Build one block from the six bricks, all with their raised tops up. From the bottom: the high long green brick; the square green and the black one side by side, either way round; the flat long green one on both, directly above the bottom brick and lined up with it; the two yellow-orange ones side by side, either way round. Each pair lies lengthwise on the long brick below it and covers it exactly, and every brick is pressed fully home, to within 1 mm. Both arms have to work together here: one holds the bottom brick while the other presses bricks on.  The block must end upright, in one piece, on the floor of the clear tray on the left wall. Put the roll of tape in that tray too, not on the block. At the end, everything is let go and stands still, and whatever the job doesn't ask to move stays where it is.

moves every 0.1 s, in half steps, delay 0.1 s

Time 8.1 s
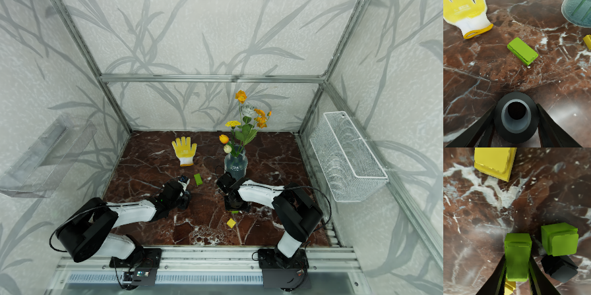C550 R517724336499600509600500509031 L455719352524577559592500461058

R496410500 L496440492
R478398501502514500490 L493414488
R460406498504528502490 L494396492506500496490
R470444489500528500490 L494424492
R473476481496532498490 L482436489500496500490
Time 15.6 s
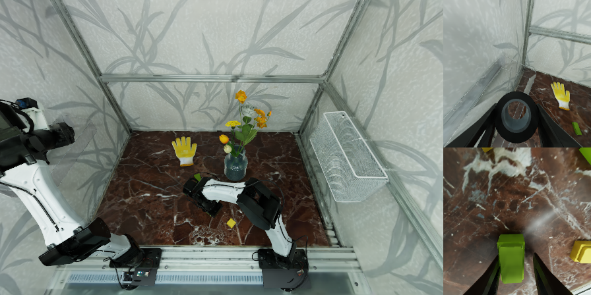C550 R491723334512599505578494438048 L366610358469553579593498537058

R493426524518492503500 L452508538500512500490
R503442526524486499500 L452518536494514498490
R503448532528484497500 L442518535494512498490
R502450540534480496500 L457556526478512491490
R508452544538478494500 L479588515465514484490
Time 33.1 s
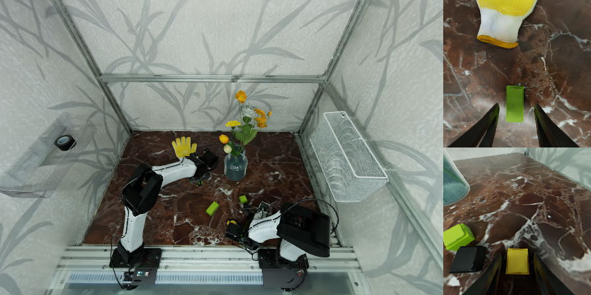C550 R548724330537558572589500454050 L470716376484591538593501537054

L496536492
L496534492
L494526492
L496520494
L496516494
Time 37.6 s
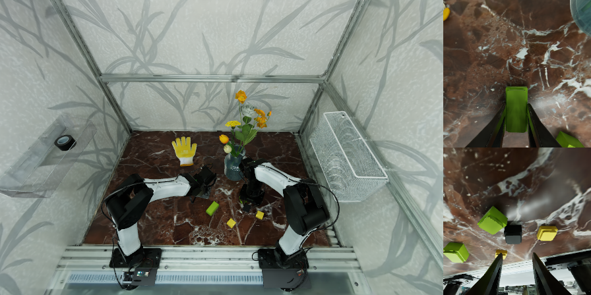C550 R533713334491596475590497457046 L476721358506593537597503477031

R482518497489502512500 L512502507504502496490
R484512495492502510500 L510500504
R484508495492502510500 L508500502
R484506495494502510500 L506500500
R486506495494502510500 L506500500
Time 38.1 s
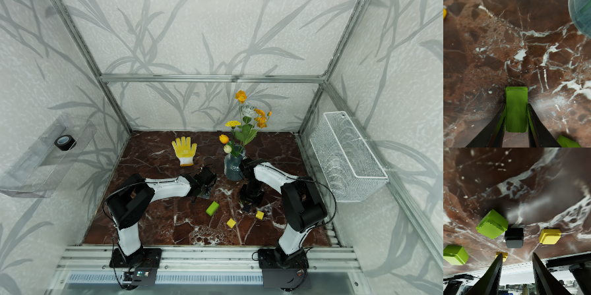C550 R532715334490596473590497457046 L477721359507592538597502476031

R486506495494502510500 L506500500
R488506495494502508500 L504500500
R492504496494502506500
R496502498
hold
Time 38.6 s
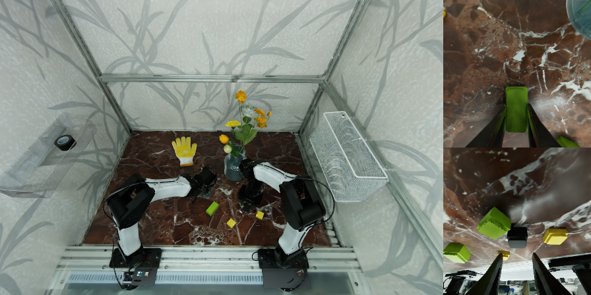C550 R530715333486595470590499456046 L478721359508592539597502476031

hold
hold
hold
L500500500500500498519
L500500500500500498519
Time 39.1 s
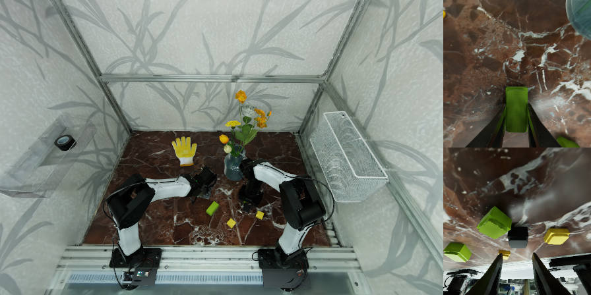C550 R530715333485594470590500456046 L478721359508592539597502476033

L500498500500500500513
hold
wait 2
L502452494502500498500
L502408490506502498500
L505406468520512493500
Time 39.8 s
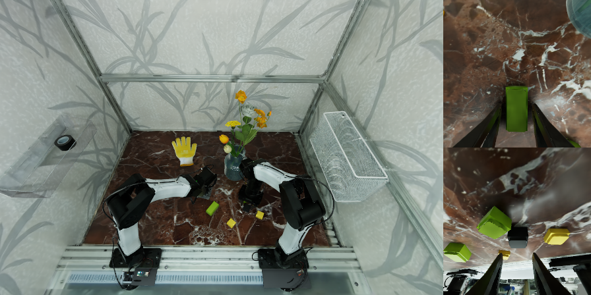C550 R530715333485594470590500456046 L477721358507592538597502475048

L516412459537518484500
L512444445545522482500
L511470444547522482500
L516468459551522478500
L525454467553520470500
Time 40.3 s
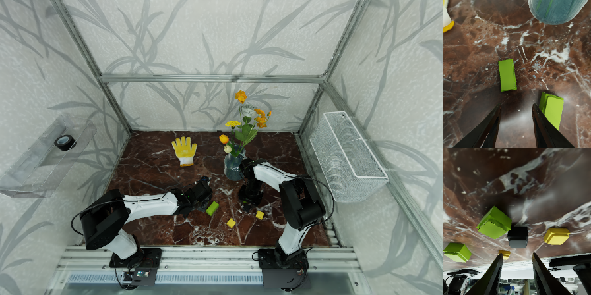C550 R530715333485594470590500456046 L477714343519585549592503460048

L533442473556520464500
L535438474554518460500
L533442475550516460500
L531444477546514460500
L528444495536506466500
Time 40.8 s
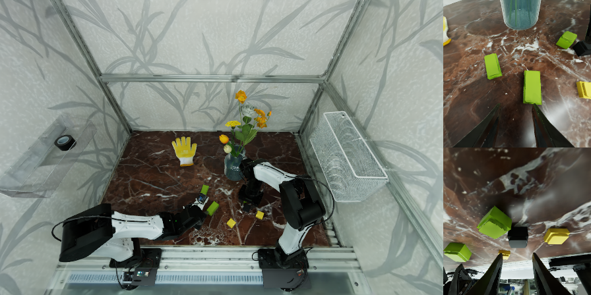C550 R530715333485594470590500456046 L478715331539568562583504444048

L528450499531504467500
L528454501527502467500
L520466499523502475500
L514478505517498481500
L515478513513496481500
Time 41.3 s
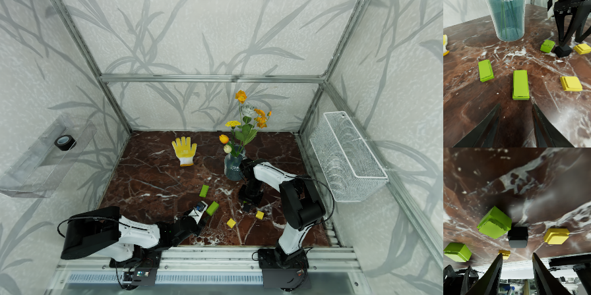C550 R530715333485594470590500456046 L480714327550556566579503438048

L513484513511496482500
L510488510509496486500
L510486510509496486500
L510486510507496486500
L508488508507496486500
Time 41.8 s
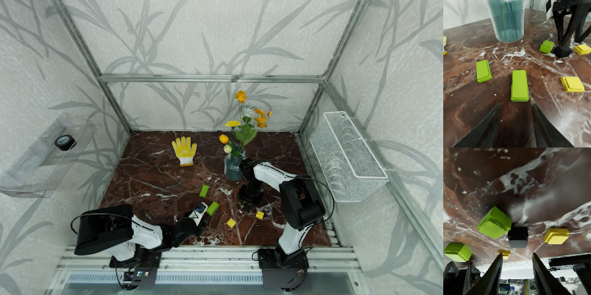C550 R530715333485594470590500456046 L481717327551553568578503438048

L508484508507496488500
L508480508507496488500
L508476508507496488500
L506478508506496490500
L504480508504496492500
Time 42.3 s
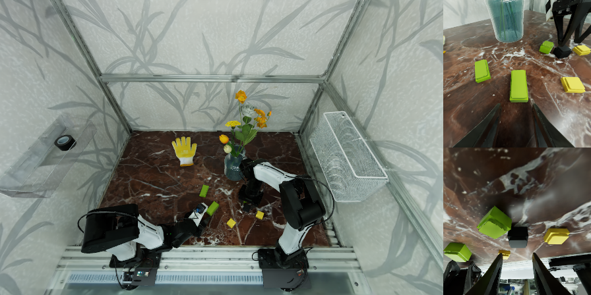C550 R530715333485594470590500456046 L482717327552551568578502438048

L504482508504496492500
L504484506504496492500
L504486506504496494500
L502490504
L500496502
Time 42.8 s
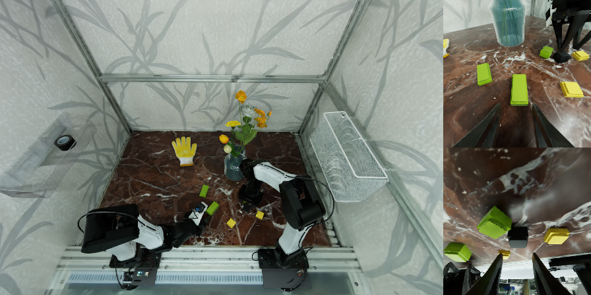C550 R530715333485594470590500456046 L482716328553548570580501439048

hold
hold
hold
L506504500502500496500
L512512503504500494500
L514520505506500494500
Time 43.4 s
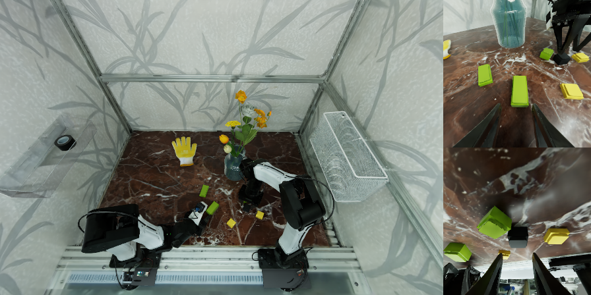C550 R530715333485594470590500456046 L482715329553547571580500440048

L512522505506500496500
L512508505506500492500
L512502505504500492500
L510504504504500494500
L506512502
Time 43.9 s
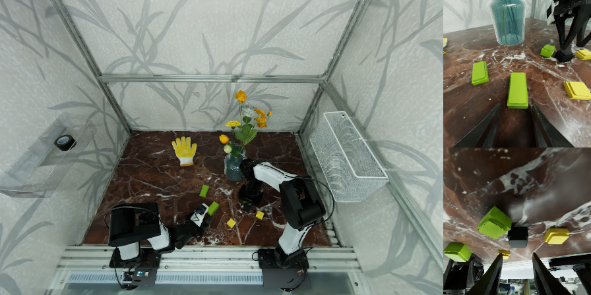C550 R530715333485594470590500456046 L484720329553544572580500440048

L504516502
L504512500
L506504500
L504504500
L504504500
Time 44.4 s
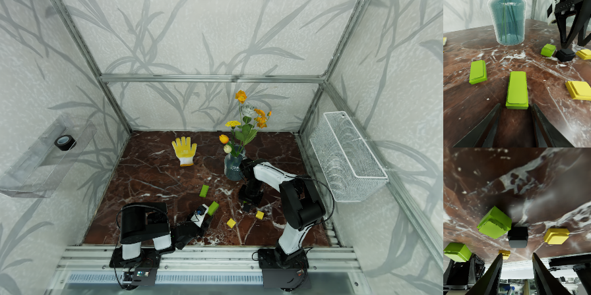C550 R530715333485594470590500456046 L484721329554543572580500440048

L502506500
L502508500
L502506500
L502504500
L502504500
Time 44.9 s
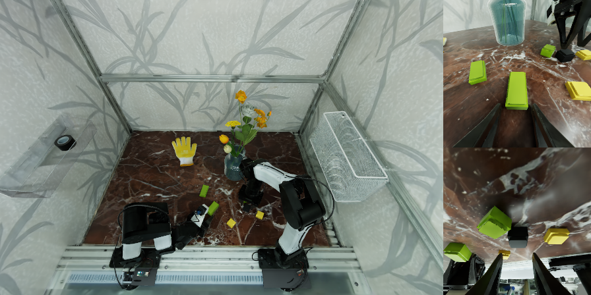C550 R530715333485594470590500456046 L484722329554543573580500440048

L500504500
L500504500
L498504500
L498504500
L498504500
L498504500
L498504498
L500504498
L500504498
L498504500
L498504498
L498504498
L498504498
L498504500
L498504500
L498504498
L498504498
R500512498502498500500 L498504498500502500472
R500522498 L498504500500502500472
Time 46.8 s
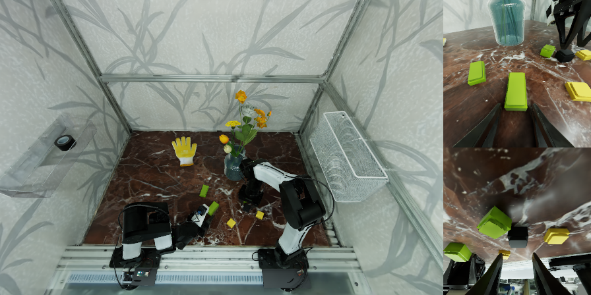C550 R530715333485594470590500456046 L485722329554543572580500440035

R502530498500496500500 L496504500500500502485
R502530496 L496504498500500502489
R502528496 L496504498498500502489
R502526496 L496504498498500502489
R502526496 L496504500
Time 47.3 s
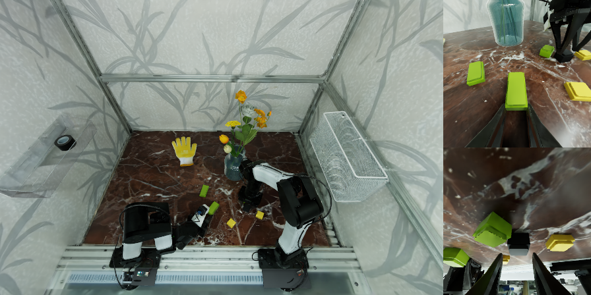C550 R530719333486594470590500457046 L485722329555542572580500440031

R502528496 L496504498
R502524496 L496504498
R502518496 L496502498
R502512496 L496502500
R502510496 L496504500
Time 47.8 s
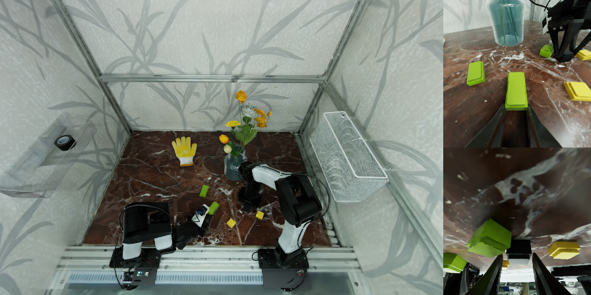C550 R530721334486594470590500457046 L485722329555543572580500440031

R502510494 L498504498
R502508494 L498506498
R502506496 L498508500
L496508500
L496508500
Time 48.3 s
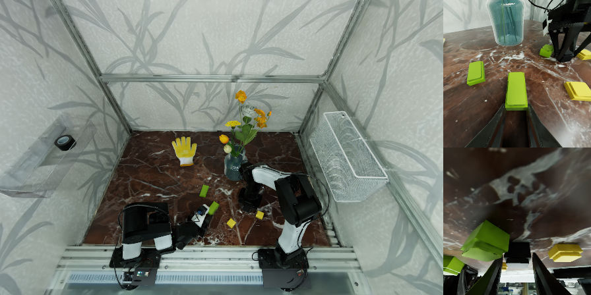C550 R530722333486594470591500458046 L485722329554543572580500440031

L498508500
L498508500
L498508500
L498508500
L498508500
